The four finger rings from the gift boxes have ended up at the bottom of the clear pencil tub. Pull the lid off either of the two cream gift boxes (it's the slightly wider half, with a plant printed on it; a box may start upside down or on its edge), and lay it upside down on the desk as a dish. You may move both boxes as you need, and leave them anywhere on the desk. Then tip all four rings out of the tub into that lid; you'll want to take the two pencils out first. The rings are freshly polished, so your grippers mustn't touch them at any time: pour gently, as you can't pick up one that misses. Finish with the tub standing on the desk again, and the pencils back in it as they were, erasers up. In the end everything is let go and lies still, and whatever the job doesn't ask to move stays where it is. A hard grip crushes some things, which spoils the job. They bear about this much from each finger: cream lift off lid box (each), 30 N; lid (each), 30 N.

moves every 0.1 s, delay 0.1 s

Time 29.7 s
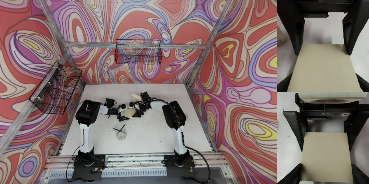C550 R488716377426568496495501600082 L482721376592539503504499400092

hold
hold
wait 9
L500500500500500500495
L500500501500500500495
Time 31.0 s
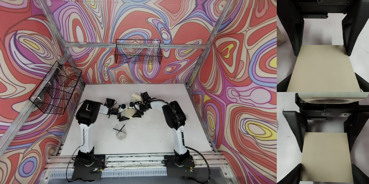C550 R488716377426567496495501600082 L482721376592538503504499400090

L500500501500500500493
L500500500500500500493
L500500500500500501493
L500501500500500501495
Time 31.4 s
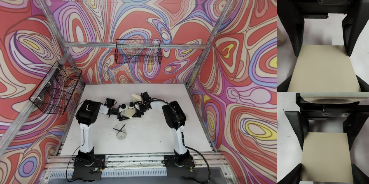C550 R488716377426567496495501600082 L482721377592538503504499400086

L499500500500500500495
R500500501500501501514 L500500500500500500506
R499500500500501503510
R496498500500500508507
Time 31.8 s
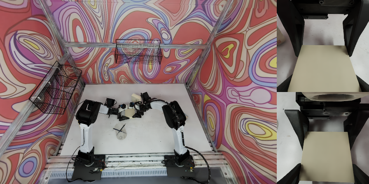C550 R489718376426568495495502600090 L482721377592538503504499400086

R493496502500500512500
R492496500499500514500
R491494501499500516500
R491494500498499514500
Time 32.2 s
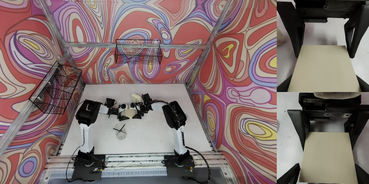C550 R488718376420560497496500600091 L482721377592538503504499400086

R491494501498499512500
R492495501498499509500
R492496501499498508500
R493496501499498506500
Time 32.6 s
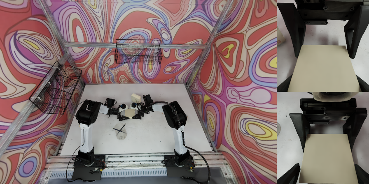C550 R488717376417556497497501600091 L482721377592538503504499400086

R493496501499498506500
R494496501500498505500
R495496501500498504500
R496497501500499503500
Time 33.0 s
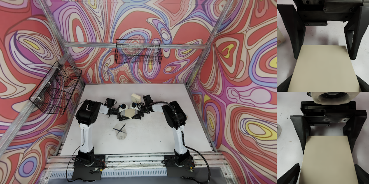C550 R487717376415553496496502600091 L482721376592538503504499400086

R497497501
R498497501
R499497501
R499497501
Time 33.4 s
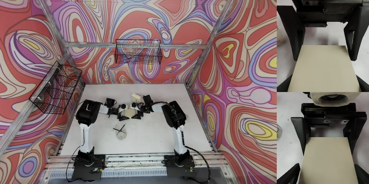C550 R487717376414551495496502600091 L482721376592538503504499400086

R499497501
R499497501
R499497501
R499497501
R499498501
R499498501
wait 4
R500499500
R500498500
R500498500
R500498500
R500498501501500500495
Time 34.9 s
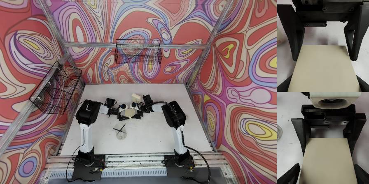C550 R486717376414551495495502600091 L482721376592538503504499400086

R500498501501500500495
R500498501501500500493
R501498500501500500493
R501498500501500500493
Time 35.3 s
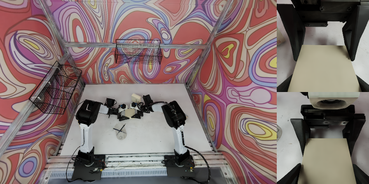C550 R486717376414551495496502600083 L482721376592538503503499400086

R500498499500500500493
R500498499500500500495
R500498499500500500495
R500498499500500500506
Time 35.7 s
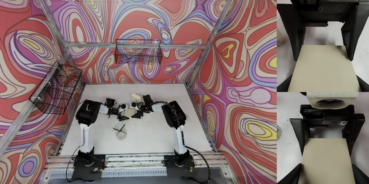C550 R486717377414551496496502600082 L482721376592538503503499400086

hold
hold
hold
hold
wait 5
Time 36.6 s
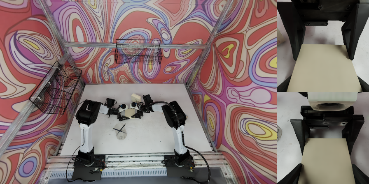C550 R486716377414551496496501600082 L482721376592538503503499400086

R501499500
R500497499501500500500
R500491499
R501486499502500501500
R501481499
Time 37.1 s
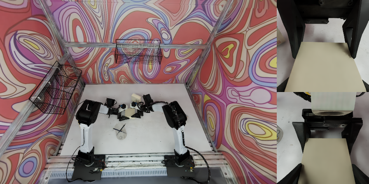C550 R486714376414551496496501600082 L482721376592538503503499400086

R501478499502499502500
R501479499502499502500
R500479500502499502500
R500483501
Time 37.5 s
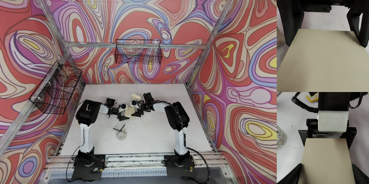C550 R487707376414551498496498600082 L482721377592538503503499400086

R499485501
R498489501
R498491502
R498491502502499502500
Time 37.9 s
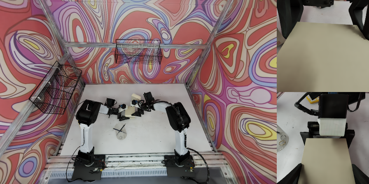C550 R487706376414551498497498600082 L482721376593538502503499400086

R498490502502499502500
R498490502502499502500
R498492502502499502500
R498494503502499502500 L500501499500500500514
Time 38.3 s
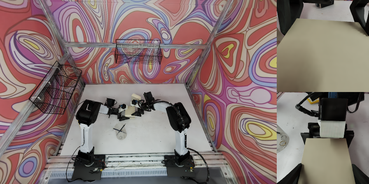C550 R487705376414551498497498600082 L482721376592538503503499400086

R498495502 L500500499500500500505
R498496503
R499498503
R499499502
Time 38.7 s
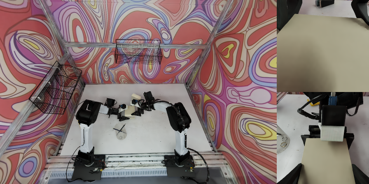C550 R487703376413550497496498600082 L482721376592539503504499400090

R500501502
hold
hold
hold
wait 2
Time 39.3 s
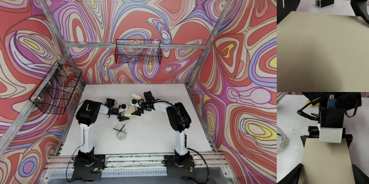C550 R486703376413549498496497600082 L482721376592539503504499400090

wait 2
R501502500
hold
R501502500
R501502500
R501502500
R501502500
R508502499
R515502497
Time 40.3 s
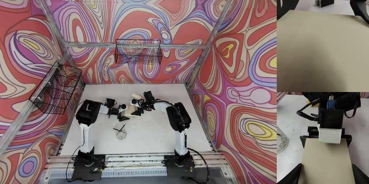C550 R486703376413549498495496600082 L482721376592539503504499400090

R534502493
R552501489
R566501488
R570503485497499501500
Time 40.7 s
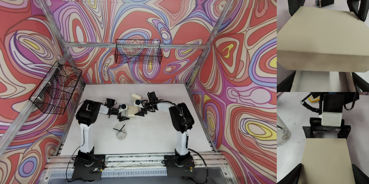C550 R500704376414550501498494600082 L482721376592539503504499400090

R566515483495498500500
R563526481492497500500
R550530481491497500500
R539535482490497501500
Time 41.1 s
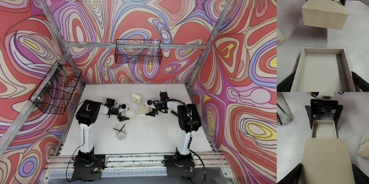C550 R521707377414552504501492600082 L482721376592539503504499400090

R521533482490496501500
R510527484492497502500
R502517487493497503500
R500512489494499503500
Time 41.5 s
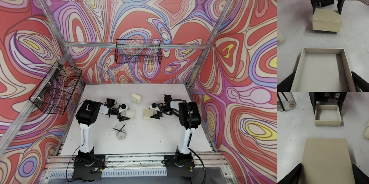C550 R527715375415553501498495600082 L482721376592539503504499400090

R499511489493499503500
R499509489493500503500
R499509489492500503500
R500509489492500503500
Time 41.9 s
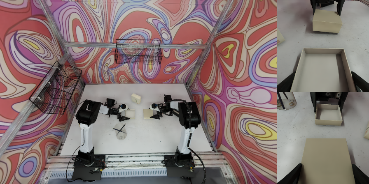C550 R527715375415553501497494600082 L482721376592539503503499400090

R499509489492500503500
R500508489492500502500
R501505492494500501500
R501502495496500500500
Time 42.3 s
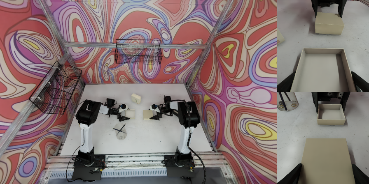C550 R526717373414551498497499600082 L482721376592539503503499400090

R501502497
R501501499
hold
hold
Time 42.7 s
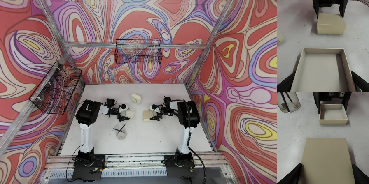C550 R526717372414550497497501600082 L482721376592539503503499400090

hold
hold
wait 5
R501501501501500499514
R501501501501500499510
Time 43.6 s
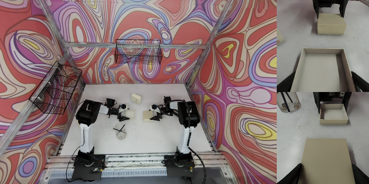C550 R526717372414550497497502600083 L482721376592539503503499400090

R501500501501500500507
hold
hold
hold
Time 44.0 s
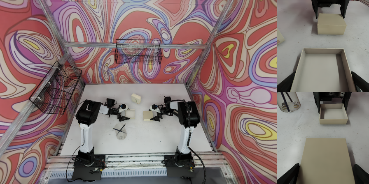C550 R527717372414550497497501600091 L482721376592539503503499400090

R501497501 L498496501
R502493501 L497493500
R506482501 L493483500
R509472501 L490474500
R508459496501502500500 L485465499501499500500
R506448491503503501500 L482460499
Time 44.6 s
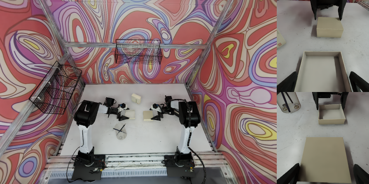C550 R529714373414551497498502600091 L480715375592538503504498400090

R493443474507508504460 L480450494503496501460
R482447458509513507460 L480444489503493502460
R470455445511518510478 L478437482504490502478
R460454450516521512500 L477438480502487503500
